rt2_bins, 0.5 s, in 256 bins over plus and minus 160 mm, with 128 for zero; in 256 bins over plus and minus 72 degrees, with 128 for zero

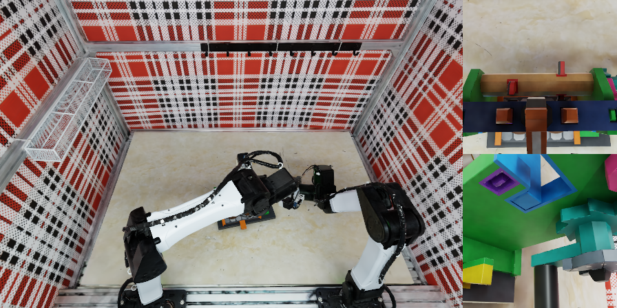R 363 -115 81, 33 87 -36, 59 11 80, 36. L 267 22 240, 65 11 -75, 19 -98 2, 36. Camera -121 64 886, 64 -1 -77, -1 -100 0

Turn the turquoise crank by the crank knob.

0 129 134 124 128 128 129 154 128 128 128 128 128 128 152
